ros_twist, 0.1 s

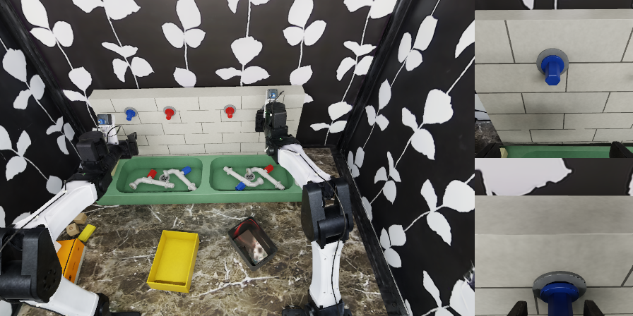R 608 -192 298, 97 2 -23, 2 -100 0, 45. L 494 299 294, 97 2 -23, 2 -100 0, 81. Camera -143 -71 889, 67 -1 -74, -1 -100 0

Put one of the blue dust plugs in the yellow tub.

right_twist: {linear: {x: 0.000, y: 0.000, z: 0.000}, angular: {x: 0.00, y: 0.00, z: 0.00}}
right_gripper: {position: 0.044}
left_twist: {linear: {x: 0.000, y: 0.000, z: 0.000}, angular: {x: 0.00, y: 0.00, z: 0.00}}
left_gripper: {position: 0.080}
